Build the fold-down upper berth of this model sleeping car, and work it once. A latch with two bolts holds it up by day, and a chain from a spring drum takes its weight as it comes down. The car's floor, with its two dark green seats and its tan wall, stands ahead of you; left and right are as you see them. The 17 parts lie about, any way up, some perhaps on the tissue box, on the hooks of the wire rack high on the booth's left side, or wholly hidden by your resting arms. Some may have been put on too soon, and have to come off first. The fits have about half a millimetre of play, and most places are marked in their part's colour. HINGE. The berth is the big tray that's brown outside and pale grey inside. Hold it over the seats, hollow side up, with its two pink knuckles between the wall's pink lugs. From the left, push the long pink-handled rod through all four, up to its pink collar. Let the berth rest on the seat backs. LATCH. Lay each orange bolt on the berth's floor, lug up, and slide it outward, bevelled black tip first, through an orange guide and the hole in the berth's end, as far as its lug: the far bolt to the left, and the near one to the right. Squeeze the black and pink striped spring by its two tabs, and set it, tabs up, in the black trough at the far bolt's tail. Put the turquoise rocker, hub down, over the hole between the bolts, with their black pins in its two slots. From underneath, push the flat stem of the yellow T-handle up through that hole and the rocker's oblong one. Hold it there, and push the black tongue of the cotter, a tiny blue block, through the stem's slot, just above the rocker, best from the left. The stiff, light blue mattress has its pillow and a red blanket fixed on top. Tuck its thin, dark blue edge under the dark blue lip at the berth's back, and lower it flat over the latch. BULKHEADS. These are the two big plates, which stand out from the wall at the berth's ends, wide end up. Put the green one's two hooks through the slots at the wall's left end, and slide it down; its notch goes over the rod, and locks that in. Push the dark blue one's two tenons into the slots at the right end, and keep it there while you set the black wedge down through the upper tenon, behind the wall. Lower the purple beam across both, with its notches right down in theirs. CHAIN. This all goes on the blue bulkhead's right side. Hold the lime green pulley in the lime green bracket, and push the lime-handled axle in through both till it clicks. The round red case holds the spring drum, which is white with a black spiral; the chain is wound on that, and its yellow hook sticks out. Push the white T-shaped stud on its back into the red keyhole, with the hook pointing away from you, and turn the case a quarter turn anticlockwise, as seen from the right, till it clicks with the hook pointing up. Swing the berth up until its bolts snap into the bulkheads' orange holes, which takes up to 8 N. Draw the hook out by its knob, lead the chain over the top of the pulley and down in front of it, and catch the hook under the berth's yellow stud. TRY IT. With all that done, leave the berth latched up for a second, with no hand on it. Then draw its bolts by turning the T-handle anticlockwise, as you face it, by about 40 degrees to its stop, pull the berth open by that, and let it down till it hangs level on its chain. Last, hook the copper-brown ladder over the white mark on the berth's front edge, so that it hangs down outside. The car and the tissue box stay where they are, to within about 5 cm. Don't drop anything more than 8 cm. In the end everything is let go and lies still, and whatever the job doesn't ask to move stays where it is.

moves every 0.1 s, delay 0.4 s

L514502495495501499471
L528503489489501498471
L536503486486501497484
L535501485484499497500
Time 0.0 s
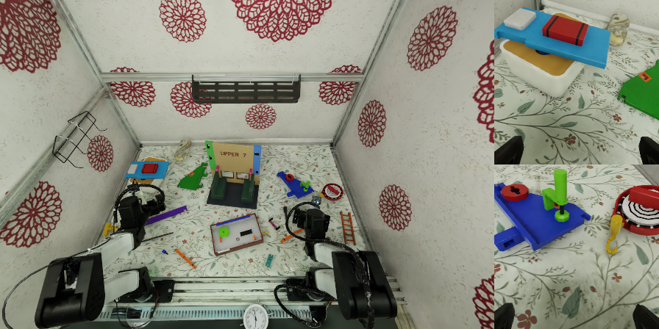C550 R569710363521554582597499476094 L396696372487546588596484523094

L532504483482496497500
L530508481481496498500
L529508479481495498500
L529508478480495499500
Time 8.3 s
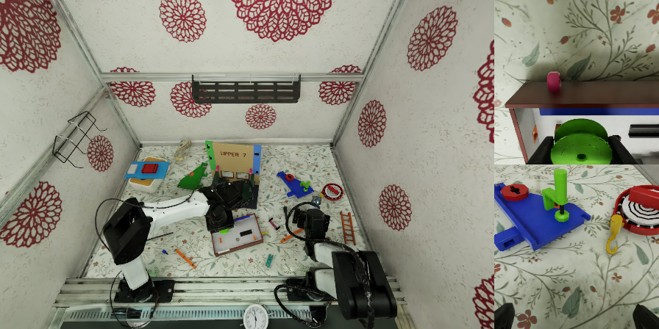C550 R569710363521554582597499476094 L476706342507600504596492526043

L503491502
L503492502
L503494501
L501496500
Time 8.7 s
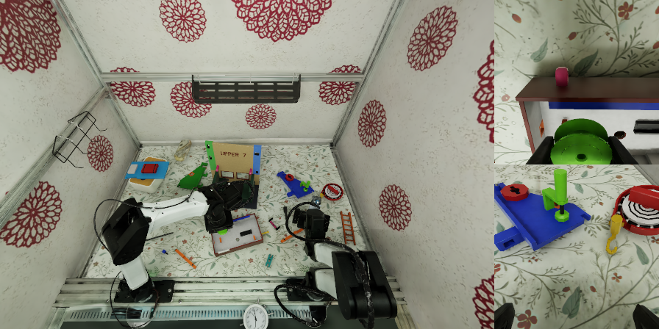C550 R569710363521554582597499476094 L474706341505600502596494526043

hold
hold
hold
hold
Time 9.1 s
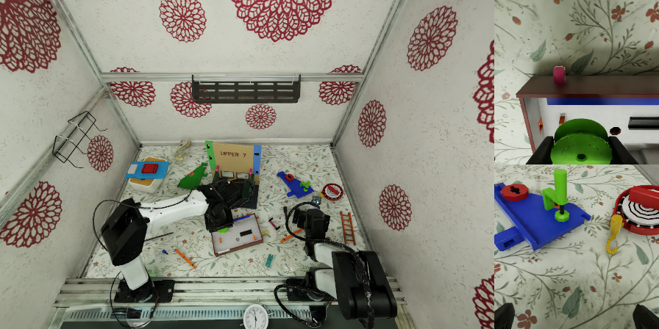C550 R569710363521554582597499476094 L475704341506600503596493526043

L487496503500501500490
L473491506500503500490
L463489506500504501490
L454493506499505503490
L453498504498508504490
L455501503497509505490
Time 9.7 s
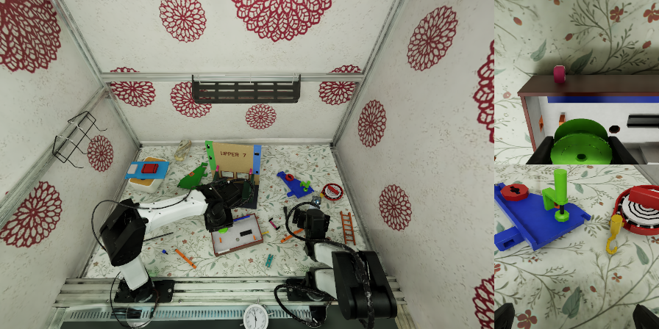C550 R569710363521554582597499476094 L474702342507600504596492526043

L456506508497512505490
L458510512497515505490
L465513510497514505490
L475522512497517505490
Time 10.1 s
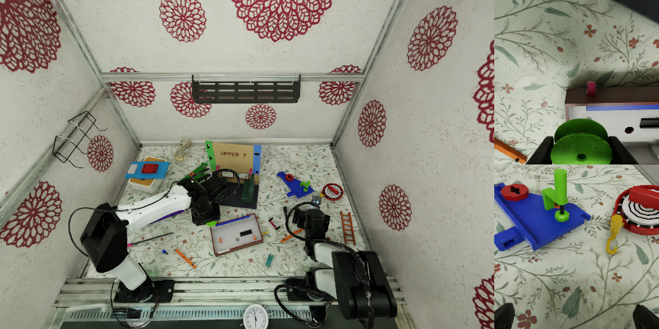C550 R569710363521554582597499476094 L462697346508599506597491524043

L485531514496519506490
L487538516496520506490
L488539516496519506490
L491528512498514504490
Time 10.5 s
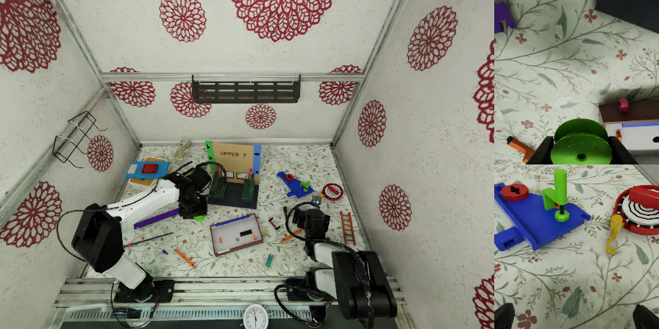C550 R569710363521554582597499476094 L450697351506600506598493516043

L491525508499511503490
L491525505499508502490
L490528503498506503490
L491525501497504503490
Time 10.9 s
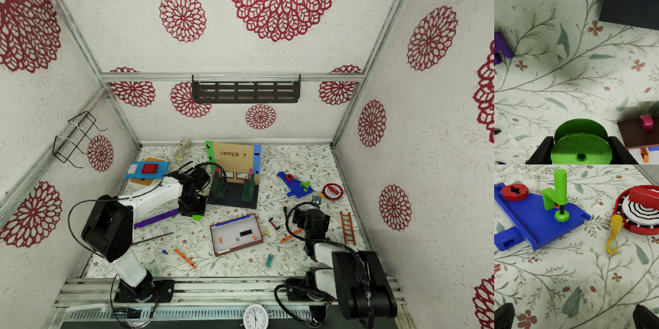C550 R569710363521554582597499476094 L447704356503600502600497500043

L493524500498503503490
L494522499498502503490
L493523498498501503490
L494524498497501503490
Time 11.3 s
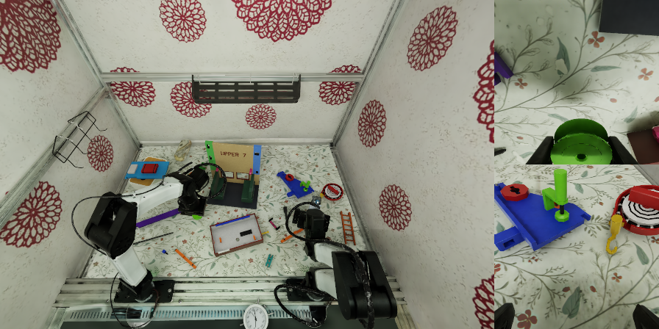C550 R569710363521554582597499476094 L446708358503600502600497494043

L494525498497501503490
L494523498497501503490
L493520497498501502490
L493517497498501502490
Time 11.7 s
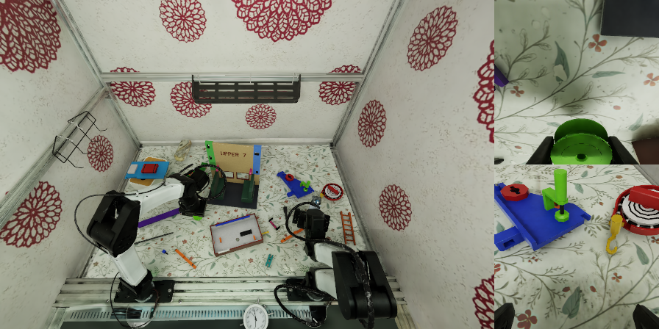C550 R569710363521554582597499476094 L446710358503600502600497492043

L493515497498501503490
L494513497498501502490
L494513497498501503490
L494513497497501503490
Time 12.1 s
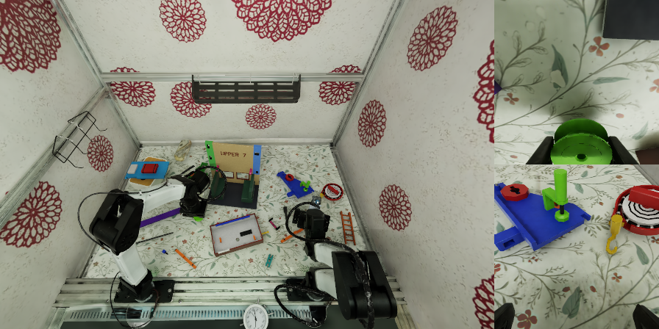C550 R569710363521554582597499476094 L446713358503600502600497492043

L494512497497500502490
L495508497
L497504498
hold
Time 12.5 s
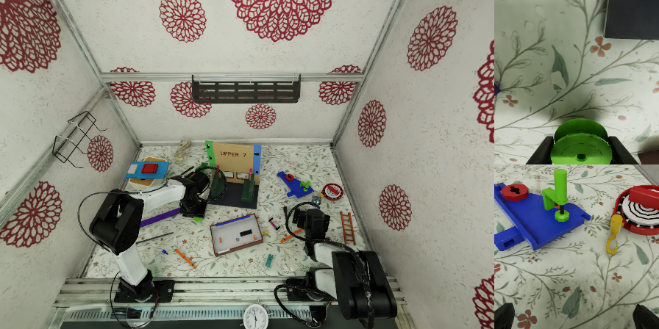C550 R569710363521554582597499476094 L446714358502600502600498491043

hold
hold
hold
L500502500
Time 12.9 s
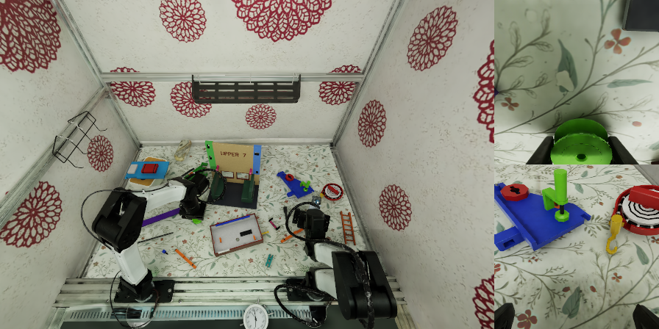C550 R569710363521554582597499476094 L444717358501600500600499492043

L500504500
L500506500
L500507499
L500507499
L500507500
L500500500
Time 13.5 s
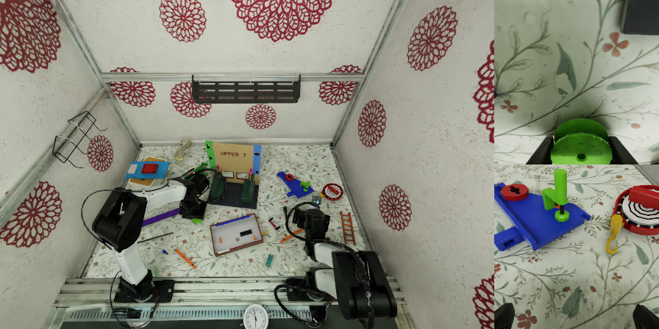C550 R569710363521554582597499476094 L444717358501600500600499492043

hold
L500499500
hold
L501499501501500500522
L501499501501500500522
L501499501501500500520
hold
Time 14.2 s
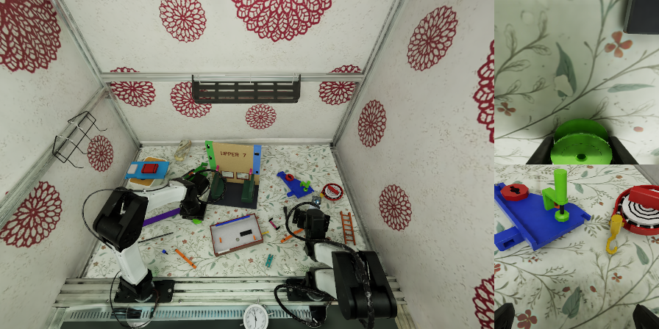C550 R569710363521554582597499476094 L444718358501600500600499492043

hold
hold
L501488500
L500477500
